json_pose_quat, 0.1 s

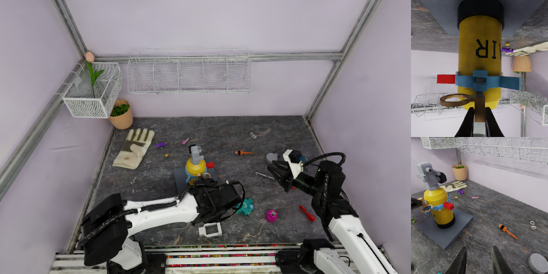R 271 -188 240, 70 68 -24, 70 -72 0, 31. L 256 79 180, 87 19 -46, -22 97 -2, 11. Camera -110 67 878, 63 -2 -77, -2 -100 0
{"right": {"position": [0.271, -0.188, 0.240], "rotation": [0.233, -0.728, -0.297, -0.572], "gripper": 0.031}, "left": {"position": [0.256, 0.079, 0.180], "rotation": [0.516, -0.101, 0.849, 0.051], "gripper": 0.011}}

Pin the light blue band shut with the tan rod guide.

{"right": {"rotation": [0.232, -0.729, -0.296, -0.572], "gripper": 0.032}, "left": {"position": [0.259, 0.078, 0.171], "rotation": [0.507, -0.102, 0.854, 0.058], "gripper": 0.000}}
